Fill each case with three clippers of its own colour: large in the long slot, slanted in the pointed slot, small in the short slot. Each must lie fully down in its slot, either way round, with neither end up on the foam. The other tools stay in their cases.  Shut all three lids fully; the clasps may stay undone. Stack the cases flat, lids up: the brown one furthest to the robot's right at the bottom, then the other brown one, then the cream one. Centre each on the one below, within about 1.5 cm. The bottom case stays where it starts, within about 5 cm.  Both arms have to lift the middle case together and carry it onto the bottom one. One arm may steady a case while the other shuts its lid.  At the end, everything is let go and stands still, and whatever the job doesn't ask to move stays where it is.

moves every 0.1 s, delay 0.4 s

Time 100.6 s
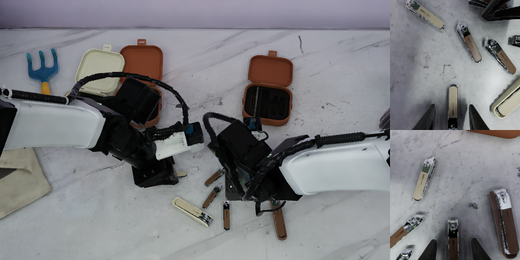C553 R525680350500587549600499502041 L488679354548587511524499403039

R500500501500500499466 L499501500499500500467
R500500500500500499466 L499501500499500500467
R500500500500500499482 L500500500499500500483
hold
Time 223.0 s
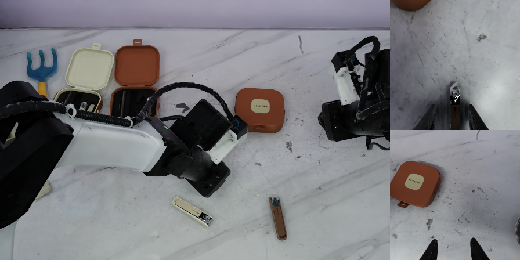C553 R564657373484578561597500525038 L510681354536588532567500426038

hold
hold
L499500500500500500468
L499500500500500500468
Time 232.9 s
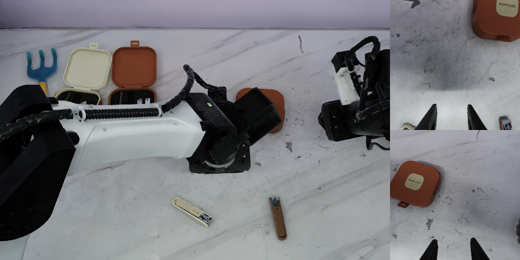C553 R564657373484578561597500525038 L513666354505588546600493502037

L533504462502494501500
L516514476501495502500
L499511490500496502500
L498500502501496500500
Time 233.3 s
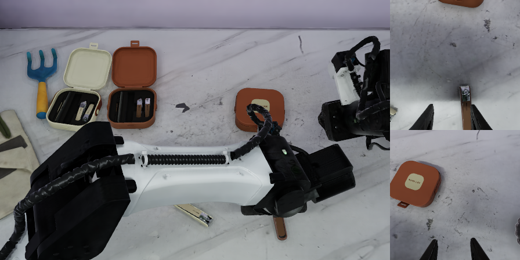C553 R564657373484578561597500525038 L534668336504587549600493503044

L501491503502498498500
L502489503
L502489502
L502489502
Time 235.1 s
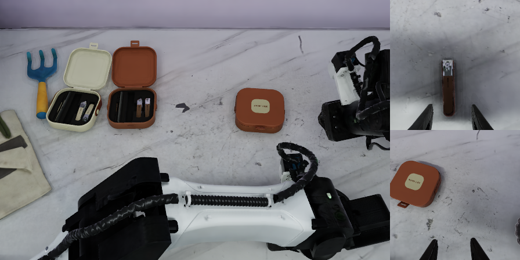C553 R564657373484578561597500525038 L540673327500586551600496507045

L502492500
L503492500
L503492501
L503492501
L503493501
L502493500
L502493500
L502493501
L502493500
L502493500
L502493500
L502493500
L502493500
L502493500
L502493500
L500501507500498500500
L497509514499496502500
L495515516499496503500
L493525515498497506500
L491533508498499508500
L493534502497500508500
L495526499498501506500
L496521498498501505500
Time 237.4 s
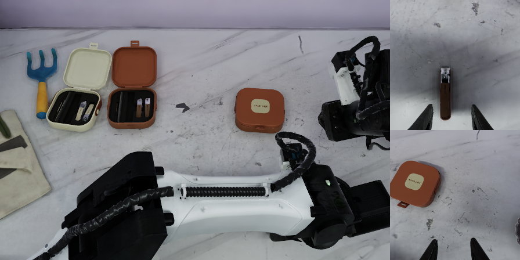C553 R564657373484578561597500525038 L541670330501586551599493509045

L496519498498501505500
L496519499498501505500
L496519498498501505500
L496519498498501505500
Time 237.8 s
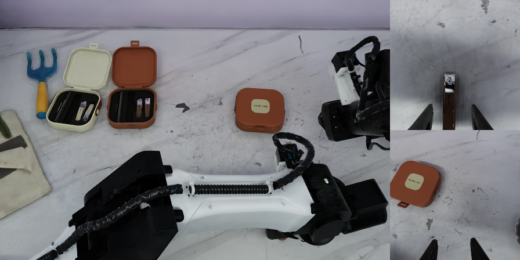C553 R564657373484578561597500525038 L539675332497586550599497512045

L496519498498501505500
L496519498498501505500
L496519498498501505500
L497517498498501504500
L498510499
L500502500
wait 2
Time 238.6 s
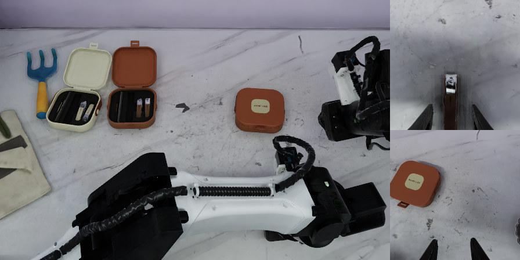C553 R564657373484578561597500525038 L539678332495587550599500512045

L501499500500500500465
L501499500500500500465
L500500500500500500480
L500501500500500500494
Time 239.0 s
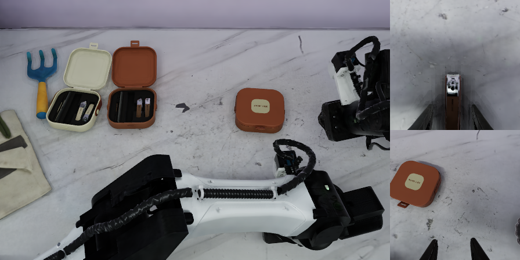C553 R564657373484578561597500525038 L538680332493587550599501511045

L500501499500500500494
L500501499500500500494
L500501500500500500504
hold
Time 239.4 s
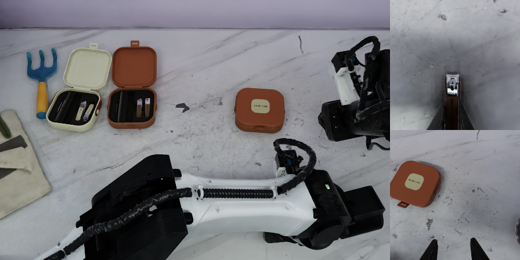C553 R564657373484578561597500525038 L538679332494587550599501511017

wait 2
L500486499
L500472499
L486460512500501500500
L471454524500501501500
L450463539499502503500
L441467551
L439476554500504500500
L445483554501506498500
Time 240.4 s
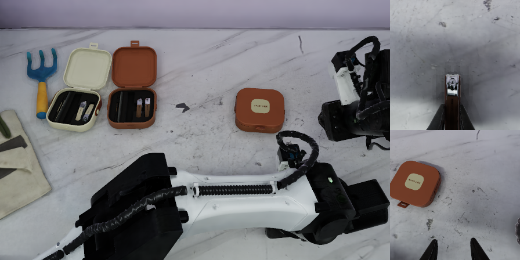C553 R564657373484578561597500525038 L537675333493587549599502511017

L451485552501508497500
L454485552502509497500
L455484554502509497500
L454483556503509497500
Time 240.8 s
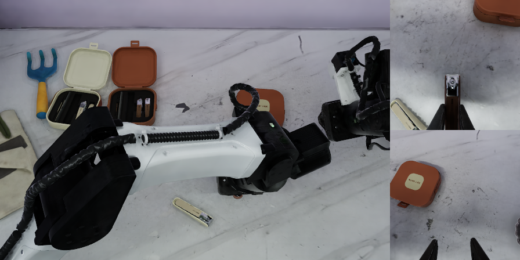C553 R564657373484578561597500525038 L515669350484587547599511513017

L453484556503509497500
L452484555503509497500
L452483555504510497500
L452482556504510498500
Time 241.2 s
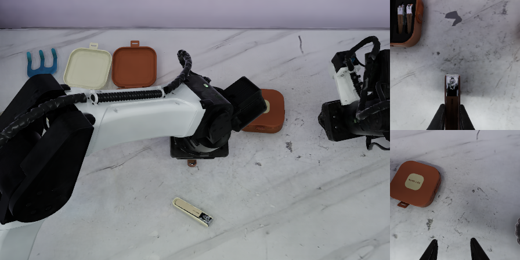C553 R564657373484578561597500525038 L494669367482587545598515511017

L458488552505510498500
L464493549505510498500
L485503537506509497500
L501514526505508497500
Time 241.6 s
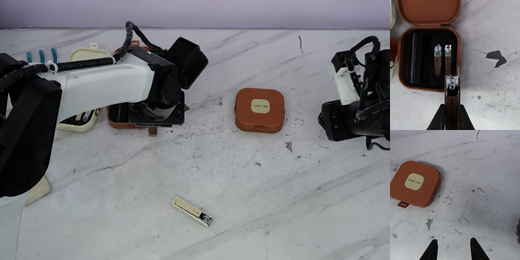C553 R564657373484578561597500525038 L473670385481588543598517509017

L513512514504507496500
L515506509504506496500
L513499506504504496500
L512497506504503496500
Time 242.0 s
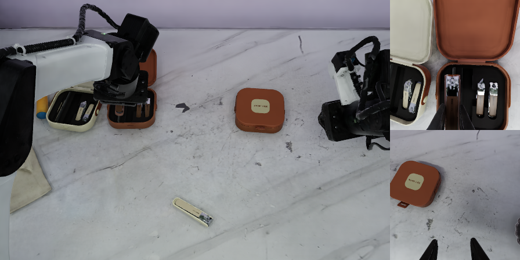C553 R564657373484578561597500525038 L457670397480587544598519506017

L511497504504502496500
L511498504504502496500
L511498504504502496500
L511497504503502496500
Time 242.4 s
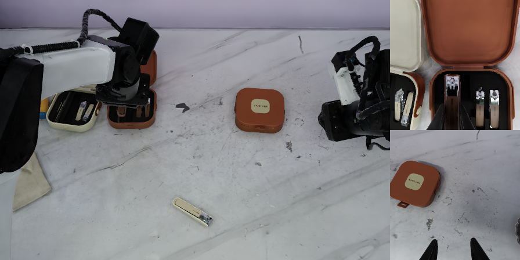C553 R564657373484578561597500525038 L458673399482587545598519502017

L511497504503502496500
L511497504503502496500
L511497504503502496500
L511497504503502496500
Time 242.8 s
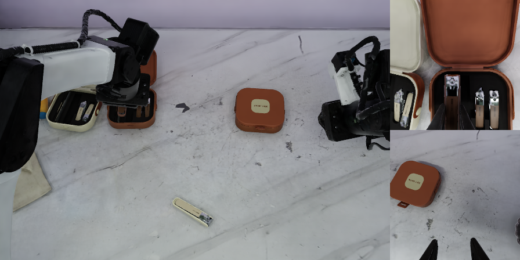C553 R564657373484578561597500525038 L458673399482587545598519502017

L511497504503502496500
L510497503503502496500
L507497503503502497500
L503498501
L501497501
L500496501
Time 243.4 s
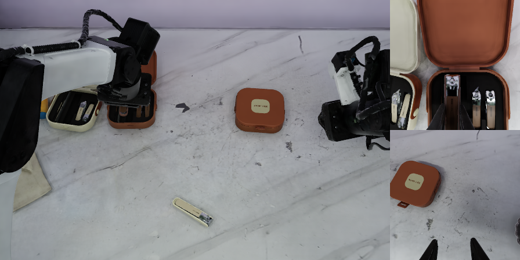C553 R564657373484578561597500525038 L460673399484587546598518502017

L500496501
L500496501
L500496500
L500496500
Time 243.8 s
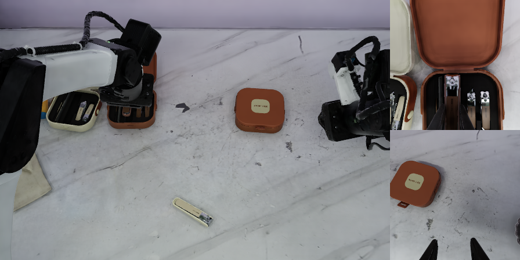C553 R564657373484578561597500525038 L461674399486587547599516501017

L500496500
L500496500
L500496500
L500496500
L500495501
L500494501
L501496499500499500500
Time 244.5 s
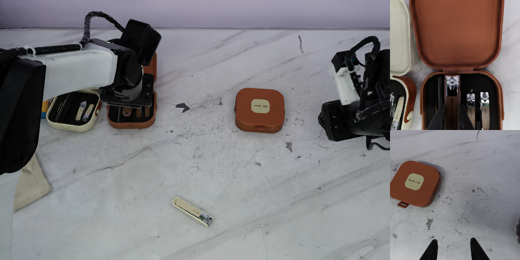C553 R564657373484578561597500525038 L461674400486587548599516501017

L502498497
L502499496499498500500
L501501496
L499501497
L497501497
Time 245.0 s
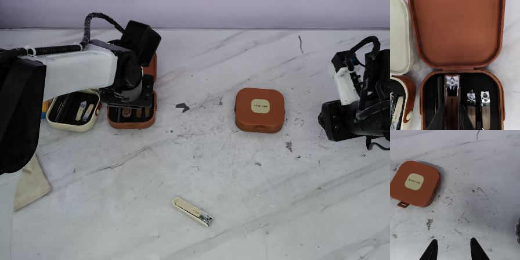C553 R564657373484578561597500525038 L461674399486587547599516500017

L497501497
L497501497
L497500497
L497501497
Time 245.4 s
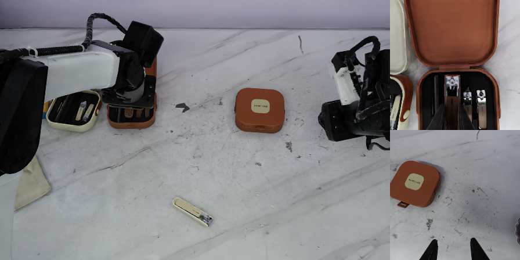C553 R564657373484578561597500525038 L462674399486587548599516500017

L497501498
L497501497
L497500497
L497501497
L497501497
L497501497
L497501497
L497501497
L497501497
L497500498
L498500499
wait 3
L499499501
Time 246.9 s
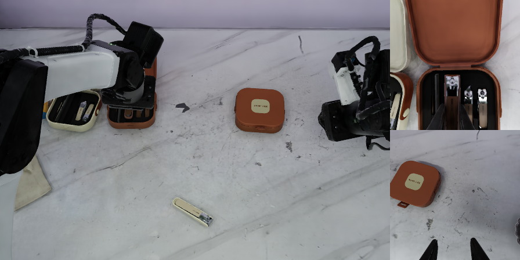C553 R564657373484578561597500525038 L462675398486587547599515501017

hold
L499499501
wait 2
L498505500499500502500
L498512499497500502500
L498516496496500502500
L498519494495501502500
L498518492494501502500
L498517490494501502500
L501517489493502501500
L504518488493503500500
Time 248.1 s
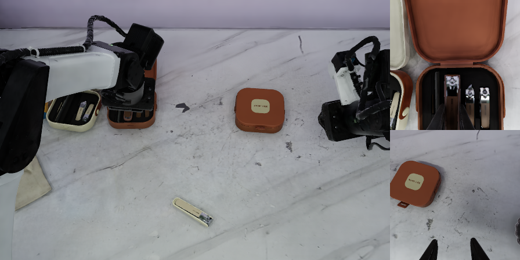C553 R564657373484578561597500525038 L461676398485588545599516502017

L506518489493503499500
L509518489493503499500
L510519489494504498500
L511519490494504498500
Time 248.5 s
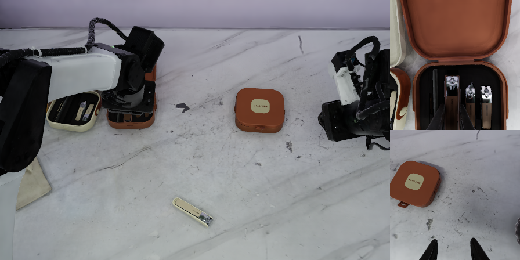C553 R564657373484578561597500525038 L461677397484589544599517501017

L510519490494504498500
L508519490494503498500
L508519490494503498500
L507519490494503499500
L507519491494503499500
L507519491494503499500
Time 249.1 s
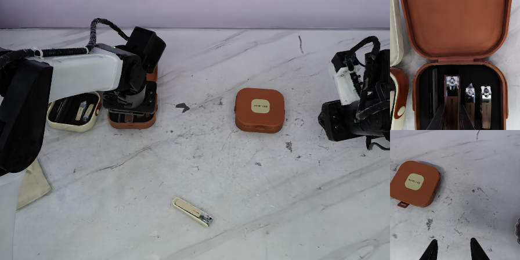C553 R564657373484578561597500525038 L462677397484589544599517501017

L507519491494503498500
L507519491494503498500
L507519491494503499500
L507519490494503499500
L507519491494503499500
L507519491494503498500
L507519490493503498500
L507519491494503499500
L507518491494503499500
L507519491494503499500
L507519491494503498500
L507519491494503498500
L507518491494503499500
L507519491494503499500
L507519491494503499500
L507519490494503498500
L507519491494503498500
L507519491494503498500
L507519490494503499500
L506511492497502499500
L505504493500500500500
L513504486
L520505478
L519504479497502498500
L514504483497502498500
L506504489497501498500
L502503492497501498500
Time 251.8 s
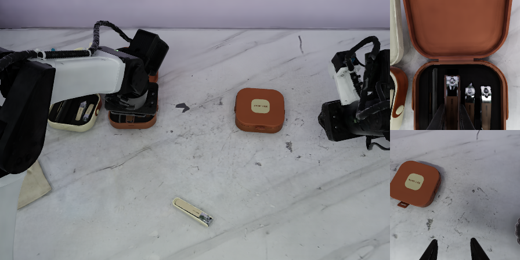C553 R564657373484578561597500525038 L463678396483587546598518502017

L502503492496501498500
L502503492496501498500
L502503492496501498500
L502503492496501499500
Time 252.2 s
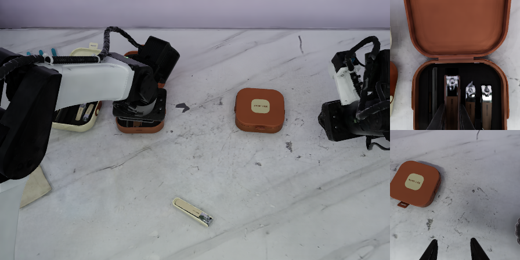C553 R564657373484578561597500525038 L467678393483587546598518502017

L502503492496501499500
L502503492496501499500
L502503492496501499500
L502503492496502499500
L502503492496502499500
L502503493496502499500
L502503493496502499500
L502503493497502498500
L502502493497502498500
L502503493497502499500
L501503492496502499500
L501503493496502499500
L502503492496502499500
L502503493496502499500
L502503493497502499500
L502503493497502499500
L502503493497502499500
L500498497499501499514
L499494502501500499508
L499480502
L500466503
L501453504504500497509
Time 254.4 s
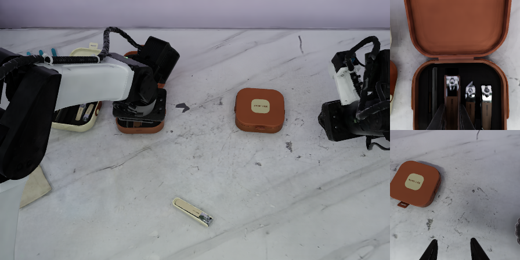C553 R564657373484578561597500525038 L467678393483587546598517502019

L503442507508500494509
L504455508512501490526
L505471509515502487521
L505489509514502487523
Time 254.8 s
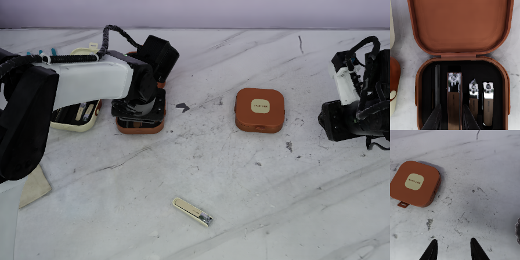C553 R564657373484578561597500525038 L466676392483588545598518502027

L506498511513503488512
L506493515512502490507
L506486516511501492500
L506481516509501493500
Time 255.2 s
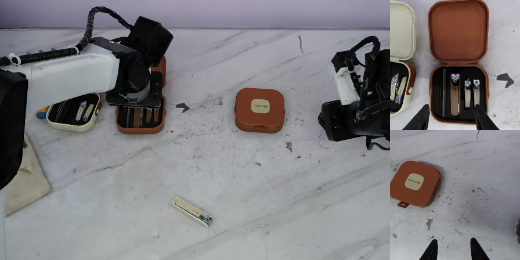C553 R564657373484578561597500525038 L467664392489584553599511502056

L505481514508501495500
L504484511506501496500
L503485510506501496500
L503485510506501496500
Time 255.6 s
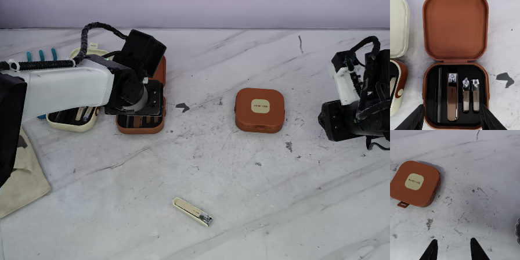C553 R564657373484578561597500525038 L468668392495582556600505502065

L502485510506501497500
L502486509505501497500
L502486509505501497500
L502486509505501497500
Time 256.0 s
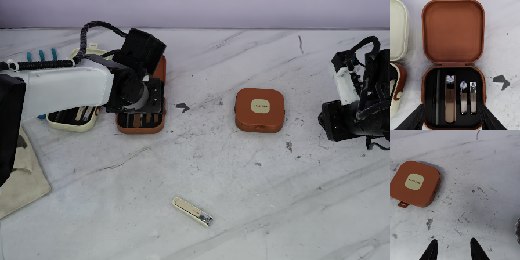C553 R564657373484578561597500525038 L468667393496582558600504502065

L502486509505501497500
L502486509505501497500
L502486509505501497500
L501487508505501497500
L501490507504501498500
L501494504
L501499502
hold
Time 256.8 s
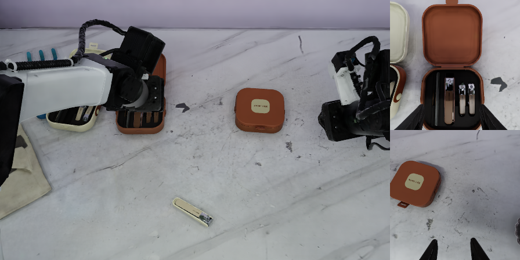C553 R564657373484578561597500525038 L469665394497581559600502502065

hold
L500499514502500500500
L499498527503500500500
L499497549506500500491
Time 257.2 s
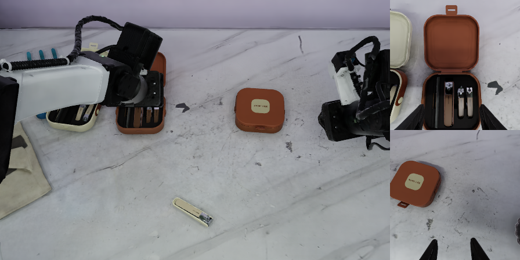C553 R564657373484578561597500525038 L469663395499579561600500502065

L498503563506501500491
L497511567505501501488
L497513567504502501493
L499513565505502501490
L500513563504503501494
L500527544499503503500
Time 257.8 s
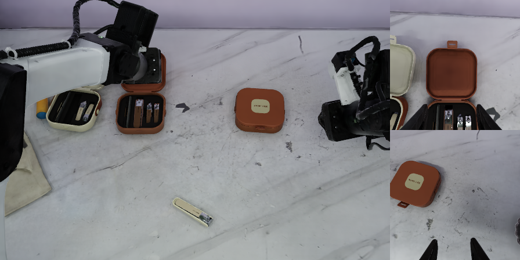C553 R564657373484578561597500525038 L468659410499574568600498503056

L500541527493502504500
L500550508490502504500
L501552501490502504500
L501548497492502503500
